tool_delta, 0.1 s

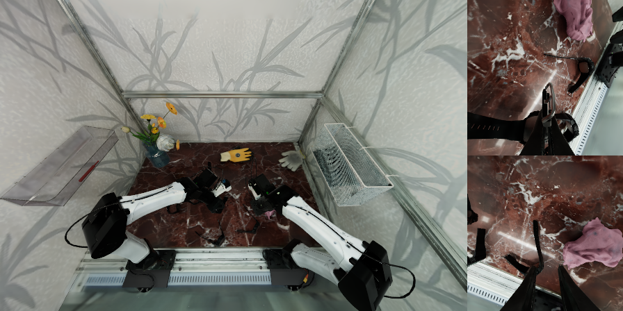R 115 674 251, -14 96 24, 90 2 43, 31. L -61 704 263, 55 83 -6, 53 -40 -74, 3. Camera 800, 0 77 64, 100 0 0

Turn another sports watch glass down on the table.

R500500500500500500501 L515497490499519530497
